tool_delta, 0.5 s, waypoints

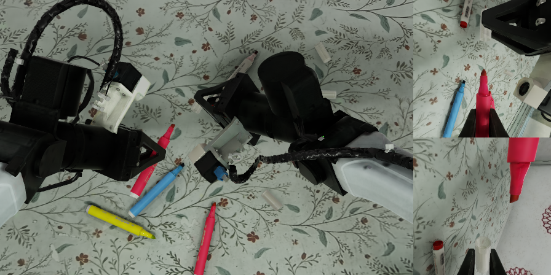R 2 654 237, -73 56 39, -48 -83 29, 15. L -76 632 148, 67 74 11, 72 -60 -35, 14. Camera 750, 0 97 26, 100 0 0

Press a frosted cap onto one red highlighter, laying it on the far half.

R511523494490499499485 L501504502497500500486
